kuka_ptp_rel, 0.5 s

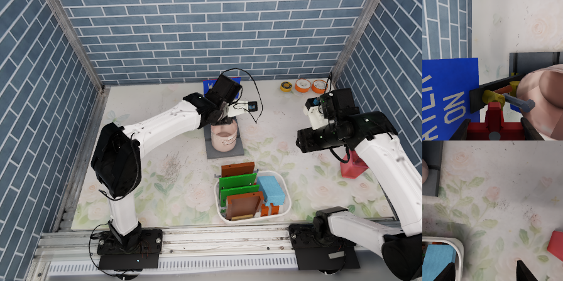R joints 11 59 63 -66 0 0, 236 -265 213, 45 8 -89, 17 -98 0, 59. L joints -45 106 91 -31 -21 55, 395 -13 207, 70 -21 -68, -70 -6 -71, 51. Camera -179 35 836, 57 0 -82, -3 -100 -2

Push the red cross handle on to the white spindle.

R: GRIP(59.5)
L: PTP_REL {A1 0.01, A2 0.09, A3 0.21, A4 -0.09, A5 0.01, A6 0.03}
L: GRIP(9.8)
